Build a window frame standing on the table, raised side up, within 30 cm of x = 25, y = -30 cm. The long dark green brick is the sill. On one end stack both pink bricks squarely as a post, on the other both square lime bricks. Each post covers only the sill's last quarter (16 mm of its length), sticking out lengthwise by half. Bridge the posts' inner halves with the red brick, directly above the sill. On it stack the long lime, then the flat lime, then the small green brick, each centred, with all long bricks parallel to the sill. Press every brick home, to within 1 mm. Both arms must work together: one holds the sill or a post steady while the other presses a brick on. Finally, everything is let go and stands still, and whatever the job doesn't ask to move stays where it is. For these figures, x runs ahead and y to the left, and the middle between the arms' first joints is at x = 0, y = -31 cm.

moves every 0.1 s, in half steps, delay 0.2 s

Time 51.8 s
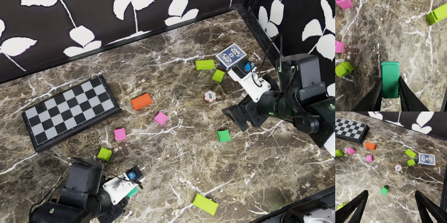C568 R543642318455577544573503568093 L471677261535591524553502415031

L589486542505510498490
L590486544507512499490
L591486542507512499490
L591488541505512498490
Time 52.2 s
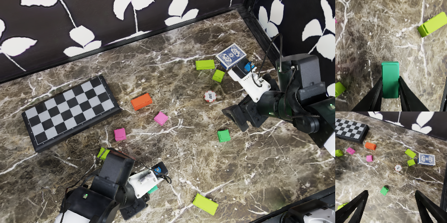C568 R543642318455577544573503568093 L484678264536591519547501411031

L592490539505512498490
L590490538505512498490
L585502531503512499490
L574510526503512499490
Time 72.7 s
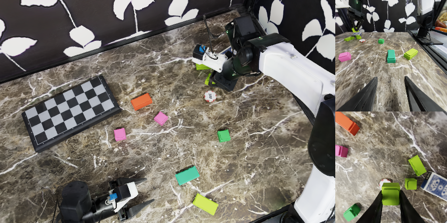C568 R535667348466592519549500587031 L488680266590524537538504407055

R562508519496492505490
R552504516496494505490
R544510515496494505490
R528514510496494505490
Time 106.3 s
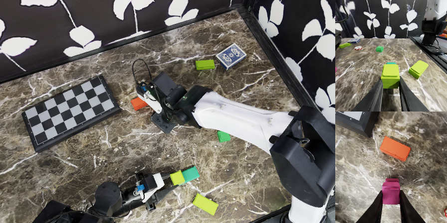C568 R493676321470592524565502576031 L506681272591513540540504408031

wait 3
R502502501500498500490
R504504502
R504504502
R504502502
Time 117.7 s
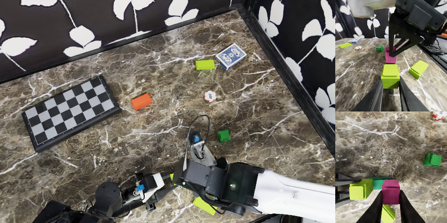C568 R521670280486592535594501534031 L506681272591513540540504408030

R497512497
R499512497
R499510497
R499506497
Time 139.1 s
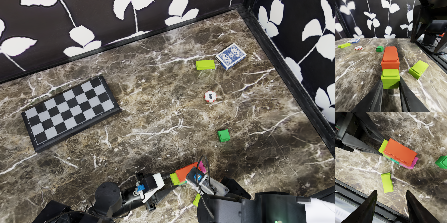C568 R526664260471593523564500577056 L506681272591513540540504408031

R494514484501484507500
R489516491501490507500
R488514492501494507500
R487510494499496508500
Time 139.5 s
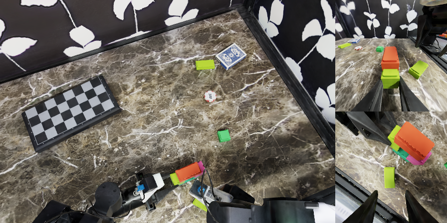C568 R528668256469593519553500585054 L506681272591513540540504408031

R487510494499496508500
R489510495499496506500
R489510495499498506500
R489504495499498506500
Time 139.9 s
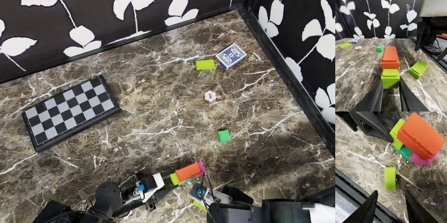C568 R528671255468593519551501586054 L506681272591513540540504408031

R488498497499498506500
R488494497499498506500
R491494496
R491494496
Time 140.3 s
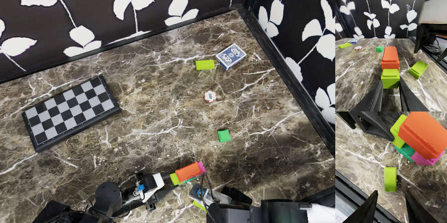C568 R528673255467593519551501586054 L506681272591513540540504408031

R491494496
R493496497
R495496498
R496496498
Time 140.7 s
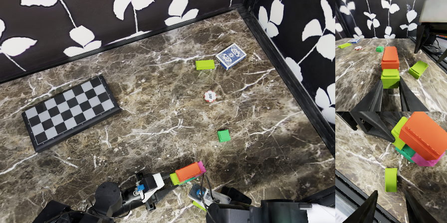C568 R527672255467592518551501586054 L506681272591513540540504408031

hold
hold
hold
hold
hold
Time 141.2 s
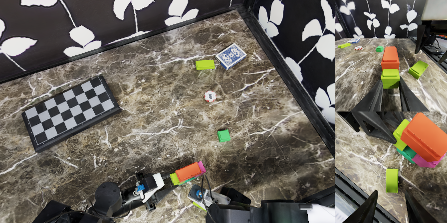C568 R527672255465592518550502586054 L506681272591513540540504408031

hold
R494514504
R490526509
R490526509
R492530508
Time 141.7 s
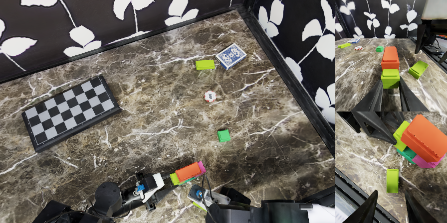C568 R526672255465592518550502587054 L506681272591513540540504408031

R491528509
R493530510
R494526508
R494520508
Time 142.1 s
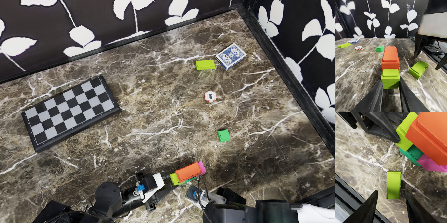C568 R526677255465592517549502587054 L506681272591513540540504408031

R494518508
R497522507
R499524508
R499520508
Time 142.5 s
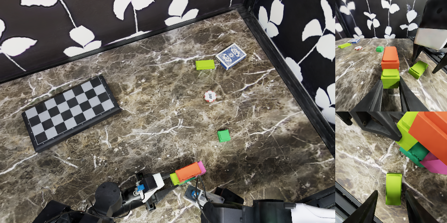C568 R525680255464592517549502587054 L506681272591513540540504408031

R499512508
R499508506
R501506507
R504508506
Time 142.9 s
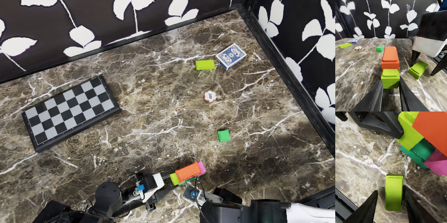C568 R524682255464592517549502587054 L506681272591513540540504408031

R504508506
R505508504
R504504502
hold
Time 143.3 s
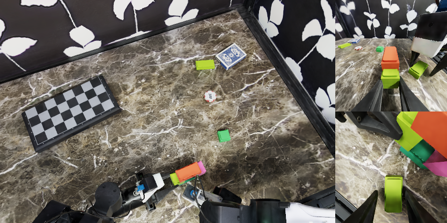C568 R524682256464592518549502587054 L506681272591513540540504408031

hold
hold
R500500500500500500465
R500500500500502500465
R500500500500502500481
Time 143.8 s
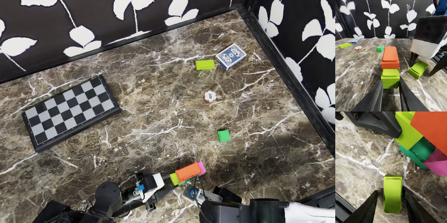C568 R524683256465592518550502587046 L506681272591513540540504408031

R502500501500500500489
R500500500500500500489
R500500500500500500489
R500468500
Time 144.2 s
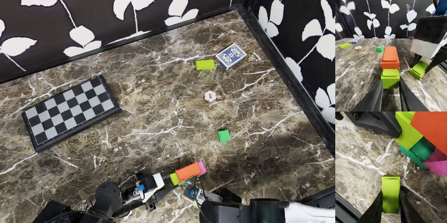C568 R525683256465592518550502587031 L506681272591513540540504408031

R500438500
R493410506500492500490
R484394512501482503490
R482420521501466498490
R487450520501452494490
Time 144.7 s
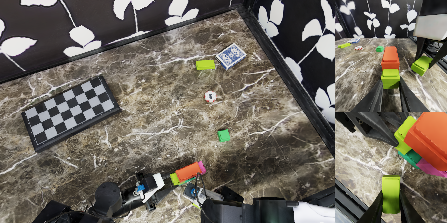C568 R523674257463591518549503587031 L506681272591513540540504408031

R486468518500442491490
R476470514499436493490
R466464513498432499490
R461460513499432502490
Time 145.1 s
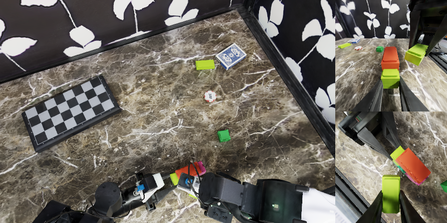C568 R521667262463592513535501594031 L506681272591513540540504408031

R462460512498430504490
R465460511498430504490
R462456516499432506490
R461456518499432506490
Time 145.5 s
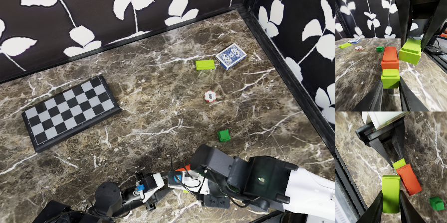C568 R517663266463593501508502600031 L506681273590513541540504409031

R469466517498436505490
R480480511497442503490
R492488499495456502490
R500496491495470502490
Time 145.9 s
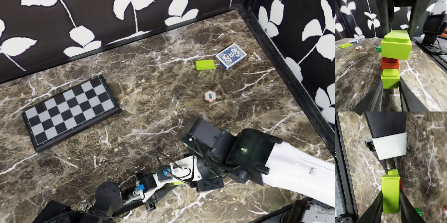C568 R511658272463593492480500598031 L506681273590513541541504409031

R502498490494480504490
R502502495494488504490
R503506497493492501490
R504512495493494501490
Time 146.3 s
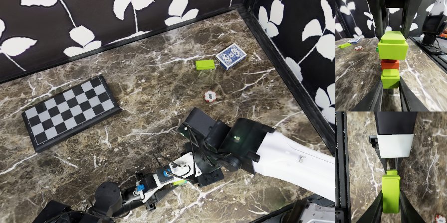C568 R511659273464593488467500595031 L506681272591513540540504408031

R504514495493494501490
R503510493493494501490
R500506489493496501490
R499502488492496503490
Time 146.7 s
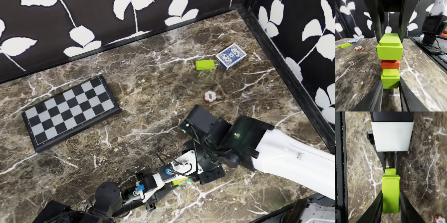C568 R512660275465593487466500594031 L506681272591513540540504408031

R499502488492496503490
R499502487493496501490
R499500487493496501490
R500502489493498501490
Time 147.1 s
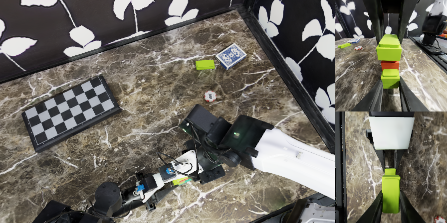C568 R512660275464592487466500594031 L506681272591513540540504408031

R500502489494498499490
R503502493
R503502497
hold
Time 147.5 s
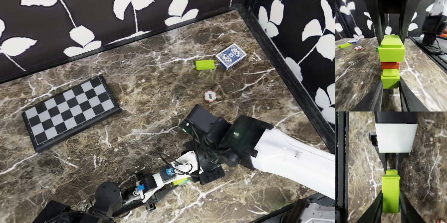C568 R511660274463592484465502593031 L506681272591513540540504408031

hold
hold
hold
hold
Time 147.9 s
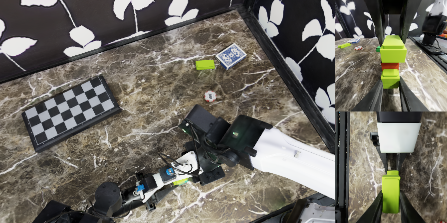C568 R512661274464592483464503593031 L506681272591513540540504408031

R504500506
R507502510
R510502511
R511504509
R507508503
R506514501
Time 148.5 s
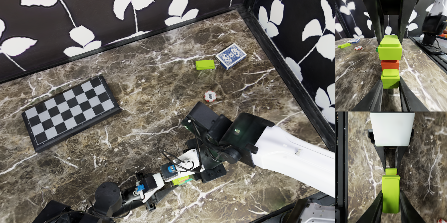C568 R513661275463592484465502594031 L506681272591513540540504408031

R503512497
R501508498
hold
hold
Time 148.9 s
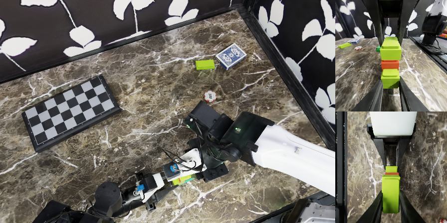C568 R514662275465592483465503594031 L506681272591513540540504408031

hold
R496502500
R493500501
R495500502
R495500502
hold
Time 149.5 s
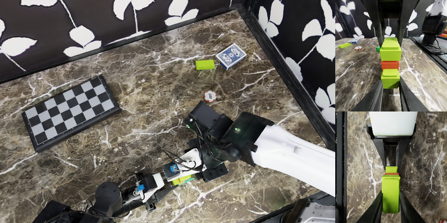C568 R514662275464592483465503593031 L506681272591513540540504408031

hold
hold
hold
R503502499501498498490
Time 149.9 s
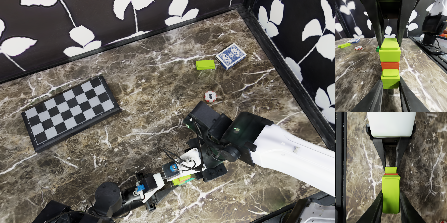C568 R513662276464592483464503593031 L506681272591513540540504408031

R507506499500498496490
R511516500501500494490
R517526501500500489490
R522536501500502485490
R529546498500502480490
R529546498500502480490
R529544498500502480490
R529540500499502482490
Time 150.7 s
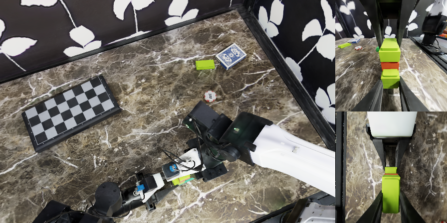C568 R513663276464592483464503593031 L506681272591513540540504408031

R527536499501502483490
R520526500501502487490
R513516501501502492490
R506506501502502496490
R499498502502500501490
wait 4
R502500501501500498514
R502500501501500498512
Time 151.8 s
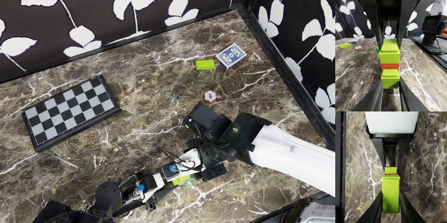C568 R513664276464592483464503593031 L506681272591513540540504408031

R502500501501500498509
hold
hold
hold
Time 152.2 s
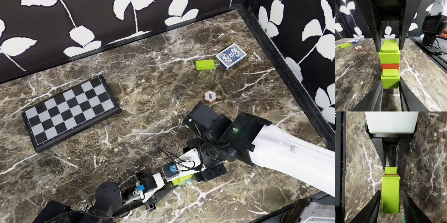C568 R513664276464592483464503593042 L506681272591513540540504408031

R501472503
R501444503
R503430519501510503500
R506430531501518503500
R517458549499532502500
R523478567498544504500
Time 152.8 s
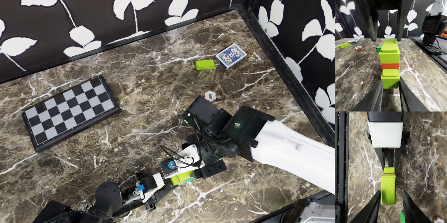C568 R512657277463592484465502594042 L506681272591513540540504408031

R522492580498552504506
R518496587499554506506
R512500591501556507506
R511504594503556508500
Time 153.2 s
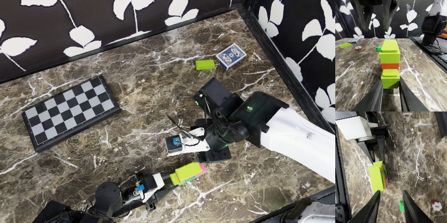C568 R516655287461591490485504599046 L506681272591513540540504408031

R510508596503556508500
R509508598503558508500
R510508601503558508505
R509506603505558509505
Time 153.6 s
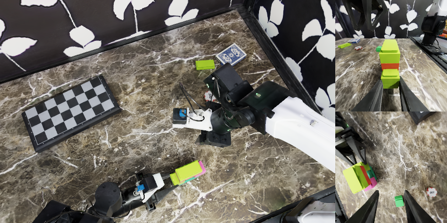C568 R519656301458591501512504599050 L506681272591513540540504408031

R508500604508558508506
R509496609509558509500
R507492613511560509500
R511492614511560509500
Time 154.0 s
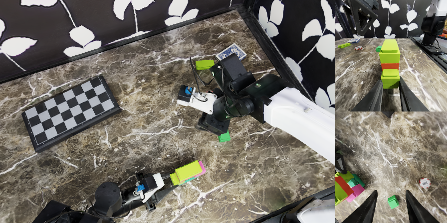C568 R521660313459591512538505592056 L506681272591513540540504408031

R512492615511562509505
R512492615512562508505
R514492616514562508505
R515492614514562508500
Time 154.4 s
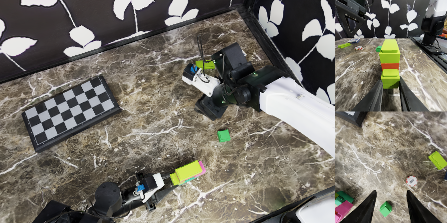C568 R524662327463590524562504579060 L506681272591513540540504408031

R517492615514562508500
R519490616515562506500
R521490616515562506506
R521490615515562505506
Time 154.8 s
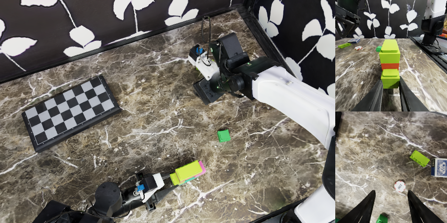C568 R526664342471589535581504559064 L506681272591513540540504408031

R524492614515564505505
R527494613515564505500
R523492582514548504500
R524494574512544503500
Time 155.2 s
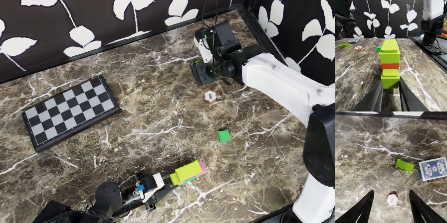C568 R527665356481588544594503535070 L506681272591513540540504408031

R524496565512540503500
R519498570513540501500
R520500553509532500500
R519508537507522499500
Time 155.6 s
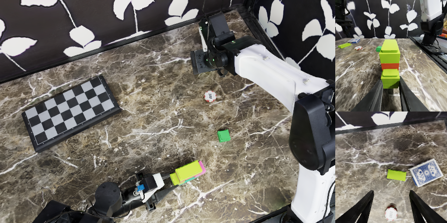C568 R529666366489586550598503517071 L506681272591513540540504408031

R518510523506516501500
R515512520506512501500
R513516521506510501500
R512522518507510499500
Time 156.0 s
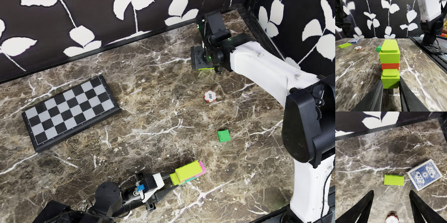C568 R530668370493586551600503509071 L506681272591513540540504408031

R512524518507508499500
R512526516507508499500
R512520516507508499500
R511514516507508499500
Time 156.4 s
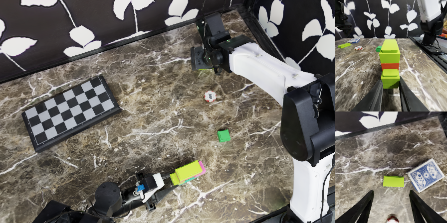C568 R530670370494586551600503508071 L506681272591513540540504408031

R511508516506508501500
R511506516506508501500
R511506514504506500500
R511508514504506500500
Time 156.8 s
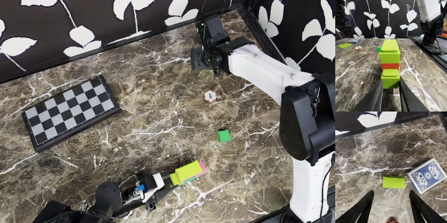C568 R530671371494585552600503507071 L506681272591513540540504408031

R510508511504506500500
R508506508
R503502503
hold
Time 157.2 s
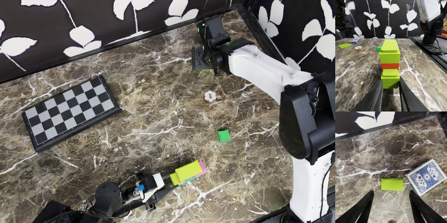C568 R531672372495585553600503505071 L506681272591513540540504408031

hold
hold
hold
hold
